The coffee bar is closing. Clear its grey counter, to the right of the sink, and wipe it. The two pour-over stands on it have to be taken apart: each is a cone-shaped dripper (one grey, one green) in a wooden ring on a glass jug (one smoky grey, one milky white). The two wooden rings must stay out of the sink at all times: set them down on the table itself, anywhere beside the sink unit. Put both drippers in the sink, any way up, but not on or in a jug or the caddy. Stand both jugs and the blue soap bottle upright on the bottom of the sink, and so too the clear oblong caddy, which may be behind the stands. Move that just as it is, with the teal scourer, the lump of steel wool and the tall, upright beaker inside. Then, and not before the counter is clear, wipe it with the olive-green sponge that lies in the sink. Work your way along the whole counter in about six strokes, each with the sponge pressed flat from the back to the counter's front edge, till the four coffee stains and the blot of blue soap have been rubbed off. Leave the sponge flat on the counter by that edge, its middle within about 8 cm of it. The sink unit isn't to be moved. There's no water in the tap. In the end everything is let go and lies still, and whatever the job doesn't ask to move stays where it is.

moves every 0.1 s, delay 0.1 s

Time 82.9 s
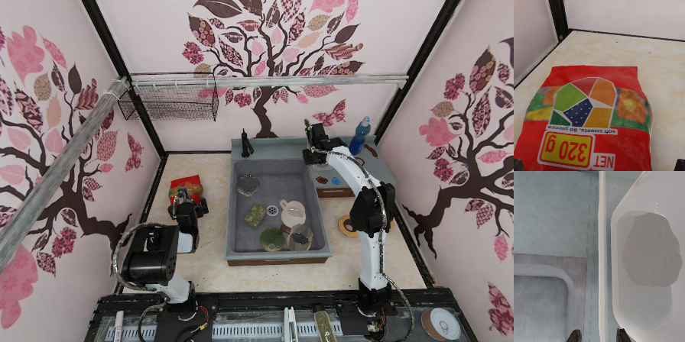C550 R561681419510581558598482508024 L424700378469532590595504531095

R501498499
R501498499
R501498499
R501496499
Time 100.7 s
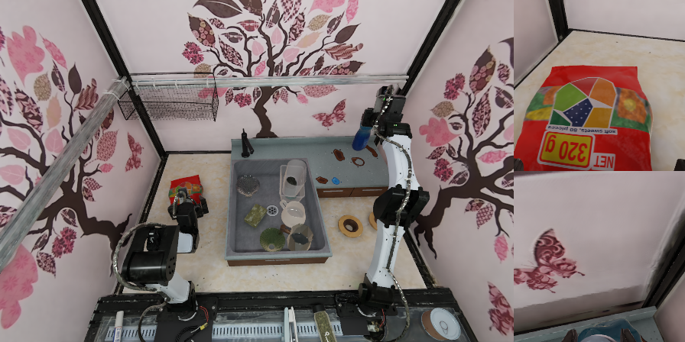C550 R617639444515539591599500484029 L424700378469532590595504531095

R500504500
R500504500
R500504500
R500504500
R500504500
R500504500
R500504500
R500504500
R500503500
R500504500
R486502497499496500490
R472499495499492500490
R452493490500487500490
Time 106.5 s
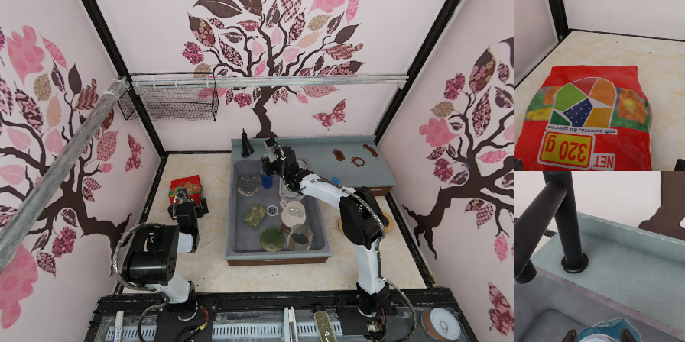C550 R507676416456539581588500548029 L424700378469532590595504531095

hold
hold
hold
R500500500500500499540
R500500500500500499540
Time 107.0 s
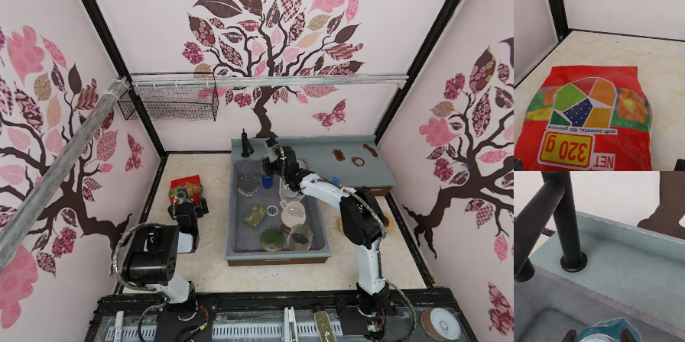C550 R507676416456539581588500547034 L424700378469532590595504531095

R500500500500500500540
R499500500500499500524
R498500500500499500520
R498500500500499500509
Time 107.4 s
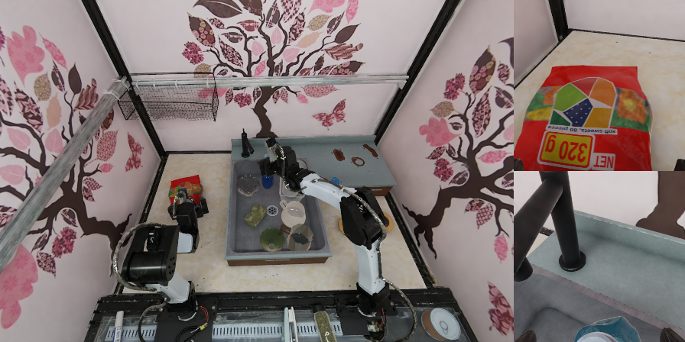C550 R508676416457540581588500547090 L424700378469532590595504531095

R498500500
R498500500
hold
R502491493
R506482485
R510475477498503500500
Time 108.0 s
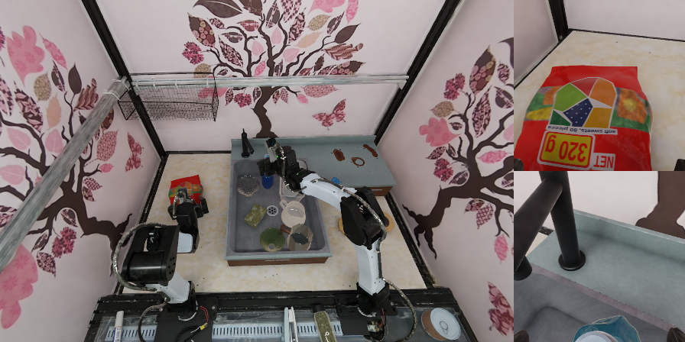C550 R508675415457540581588500547090 L424700378469532590595504531095

R511471472497507500500
R508481458490519500500
R501496442483529499500
R491520429479533497500
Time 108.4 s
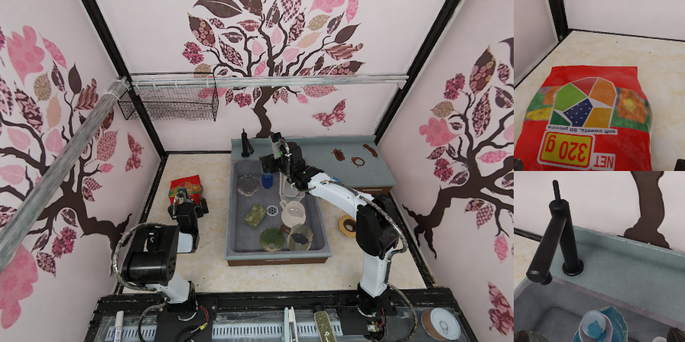C550 R510663404465542584593503537090 L424700378469532590595504531095

R489532427480535497500
R492542433482537496500
R494548440484538496500
R492558446484540494500
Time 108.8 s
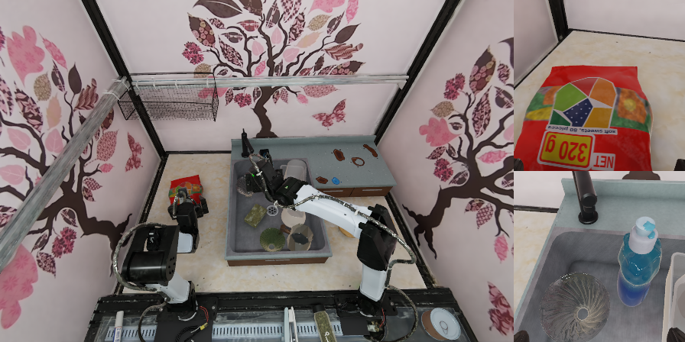C550 R499667380485557581599509512090 L424700378469532590595504531095

R491570446482541492500
R499566453484537490500
R508556459486533489500
R521536473492524489500
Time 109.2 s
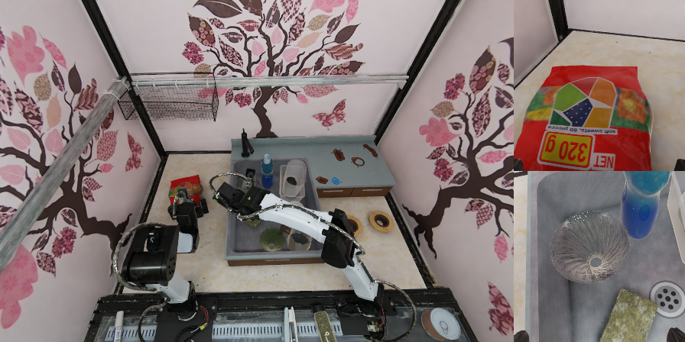C550 R488683365508571570598508481090 L424700378469532590595504531095

R524521485496516489500
R525515493498510489500
R518513497500506490500
R513512499501504491500
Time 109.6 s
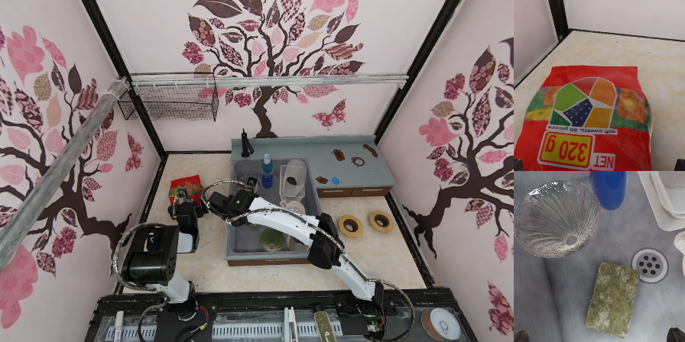C550 R492685361517574565595506469090 L424700378469532590595504531095

R511513500501502490500
R509513501501501491500
R506512501500501493500
R503508500500500496500
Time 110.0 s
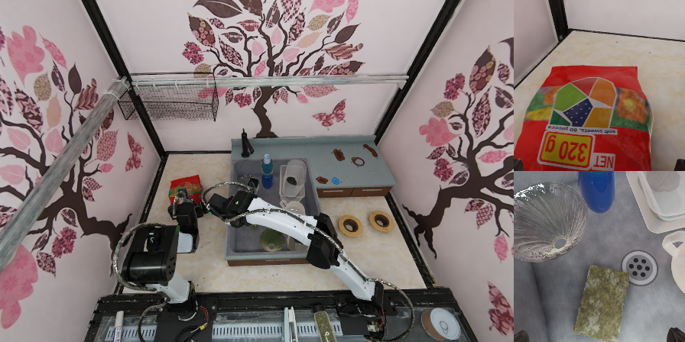C550 R494687362523572566594501467090 L424700378469532590595504531095

R502503500
hold
hold
hold
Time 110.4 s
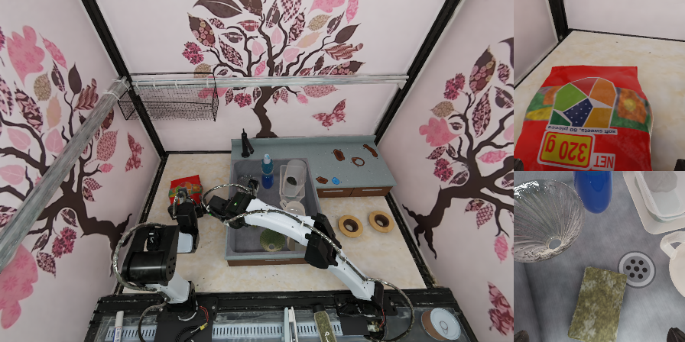C550 R495688362524571566594499467090 L424700378469532590595504531095

hold
R500498499
R499497500
R499497500
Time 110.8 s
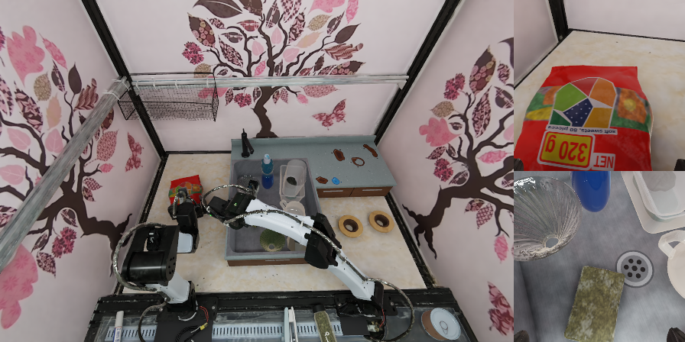C550 R495689361525571565594498467090 L424700378469532590595504531095

R499496500
R499496500
R500508504
R502519509
